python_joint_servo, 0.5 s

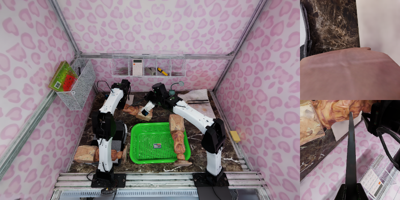R joints 40 113 107 -27 -3 -116, 434 78 254, 60 58 -56, 8 64 76, 15. L joints -10 124 120 -75 -20 -90, 464 279 142, 22 30 -93, 97 -17 17, 53. Camera -119 52 889, 65 0 -76, -1 -100 -1
right.servo_j([0.702, 1.980, 1.861, -0.466, -0.055, -2.024])
right.gripper.move(0.015)
left.servo_j([-0.169, 2.171, 2.093, -1.310, -0.344, -1.568])
left.gripper.move(0.053)

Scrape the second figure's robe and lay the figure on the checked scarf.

right.servo_j([0.657, 1.839, 1.715, -0.511, -0.029, -2.033])
right.gripper.move(0.000)
left.servo_j([-0.175, 2.163, 2.083, -1.304, -0.345, -1.569])
left.gripper.move(0.013)
